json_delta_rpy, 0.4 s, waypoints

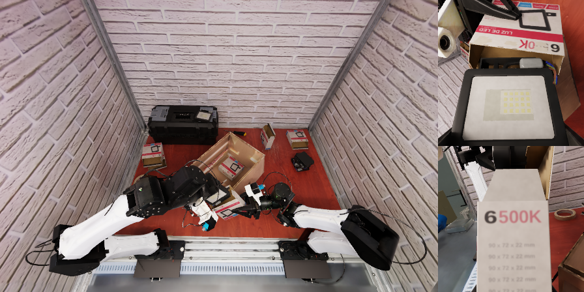R 125 -1 206, -10 99 -1, 97 10 -21, 37. L 139 99 316, 46 -50 -73, -22 73 -64, 90. Camera -128 71 893, 63 -1 -78, 0 -100 2

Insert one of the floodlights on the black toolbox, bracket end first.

{"right": {"position": {"x": -0.6, "y": 0.5, "z": -0.2}, "grip": 0.38}, "left": {"position": {"x": -3.1, "y": 11.0, "z": -8.5}, "rotation": {"roll": -1.2, "pitch": 0.0, "yaw": 0.3}, "grip": 0.53}}
